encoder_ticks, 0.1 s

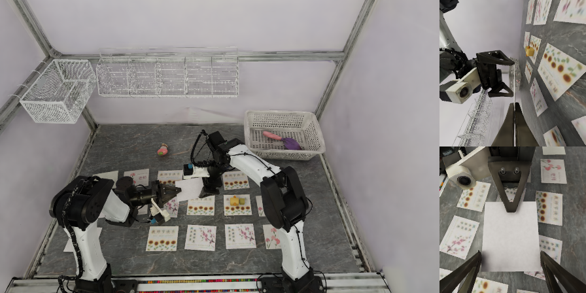R joints 30 119 97 -56 -34 -68, 334 5 101, -14 58 -80, 98 21 -2, 88. L joints -10 116 29 79 67 97, 315 90 94, 21 -98 -5, -3 4 -100, 2. Camera -109 -56 883, 63 -2 -78, -2 -100 1
2394,3407,3152,1412,1656,1277,88,1936,3364,2382,2941,2812,3149,2

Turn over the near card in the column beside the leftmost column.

2394,3407,3152,1412,1657,1278,86,1936,3364,2383,2939,2812,3151,0
